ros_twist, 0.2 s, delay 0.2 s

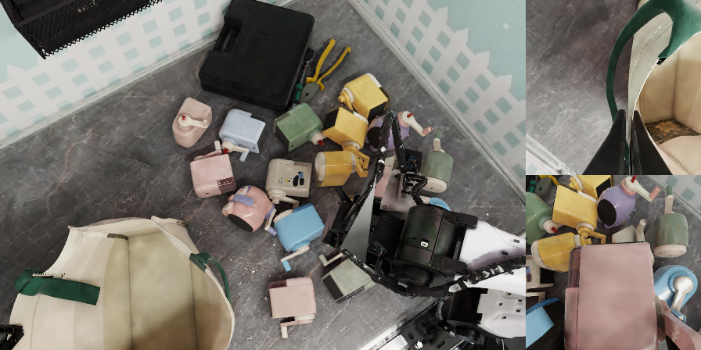R 216 -275 140, 40 -45 -80, -70 -71 5, 78. L 340 293 197, 16 -46 -87, -49 -81 34, 3. Camera 160 1 820, 29 -18 -94, -53 -85 0

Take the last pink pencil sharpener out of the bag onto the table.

right_twist: {linear: {x: -0.001, y: 0.001, z: -0.055}, angular: {x: 0.00, y: 0.00, z: 0.00}}
right_gripper: {position: 0.072}
left_twist: {linear: {x: 0.000, y: 0.000, z: 0.000}, angular: {x: 0.00, y: 0.00, z: 0.00}}
left_gripper: {position: 0.000}
